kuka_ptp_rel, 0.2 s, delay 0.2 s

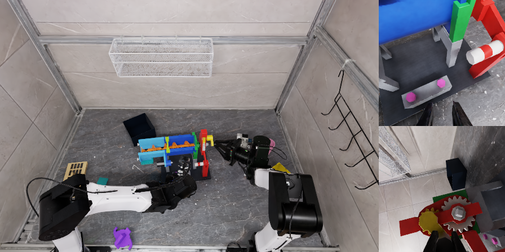R joints -4 93 35 40 -56 86, 385 -189 165, 58 80 -17, -25 -3 -97, 16. L joints -65 105 59 -5 -36 -35, 273 -52 94, 76 -22 -62, -28 -96 0, 24. Camera -115 -77 873, 65 1 -76, 1 -100 0

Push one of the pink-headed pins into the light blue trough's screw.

R: GRIP(13.0)
L: PTP_REL {A1 0.69, A2 1.26, A3 0.48, A4 1.02, A5 0.39, A6 0.54}
L: GRIP(23.3)
